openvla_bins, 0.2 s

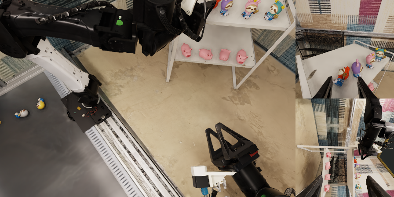R 166 81 466, -52 -82 26, 2 -31 -95, 73. L 137 -233 453, 73 -60 33, 69 64 -35, 38. Camera 700, 0 -42 -91

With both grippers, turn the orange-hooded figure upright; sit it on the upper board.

128 128 128 128 128 128 202 115 135 109 127 137 133 105
